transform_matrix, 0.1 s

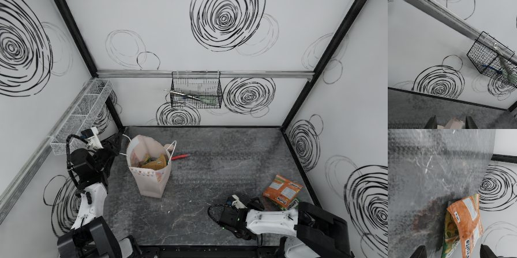R 199 -229 75, 71 -52 -47, 42 -22 88, 49. L 398 393 324, 96 -29 2, -25 -82 52, 27. Camera -75 64 892, 67 0 -74, 0 -100 1
right matrix: 0.563 0.420 0.712 0.199 0.824 -0.218 -0.523 -0.229 -0.065 0.881 -0.469 0.075; gripper: 0.049
left matrix: 0.134 -0.253 0.958 0.398 0.498 -0.819 -0.286 0.393 0.857 0.515 0.016 0.324; gripper: 0.027

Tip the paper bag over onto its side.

right matrix: 0.563 0.420 0.712 0.199 0.824 -0.219 -0.523 -0.229 -0.064 0.881 -0.469 0.075; gripper: 0.050
left matrix: 0.137 -0.245 0.960 0.390 0.498 -0.820 -0.281 0.394 0.856 0.517 0.010 0.322; gripper: 0.020
